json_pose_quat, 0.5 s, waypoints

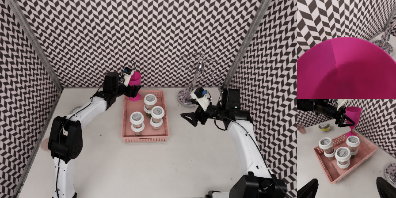R 354 -213 275, 51 75 -43, 83 -56 0, 94. L 575 44 211, 75 -56 -36, -60 -80 1, 77. Camera -104 -26 884, 64 -1 -76, -1 -100 1
{"right": {"position": [0.354, -0.213, 0.275], "rotation": [0.250, -0.749, -0.395, -0.471], "gripper": 0.094}, "left": {"position": [0.575, 0.044, 0.211], "rotation": [0.179, 0.785, -0.257, 0.535], "gripper": 0.077}}

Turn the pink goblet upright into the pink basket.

{"right": {"rotation": [0.250, -0.749, -0.394, -0.470]}, "left": {"position": [0.573, 0.044, 0.146], "rotation": [0.183, 0.776, -0.255, 0.547], "gripper": 0.073}}
